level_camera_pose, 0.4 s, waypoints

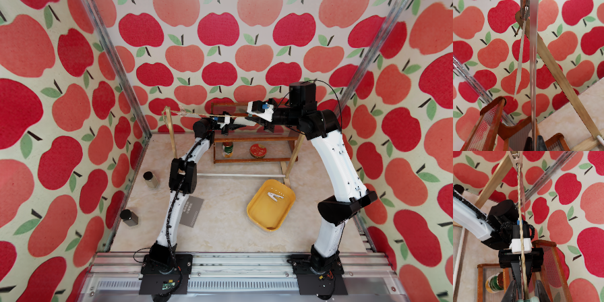R 82 423 512, -85 33 42, 15 -61 78, 17. L 76 554 608, 97 -15 -19, -7 58 -81, 1. Camera 882, 0 77 64, 100 -1 0
R520606378415533542515439578017 L519639402597485481493558419001

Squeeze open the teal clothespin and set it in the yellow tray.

R521603376415529543518438576009 L519641402597485481493558419000
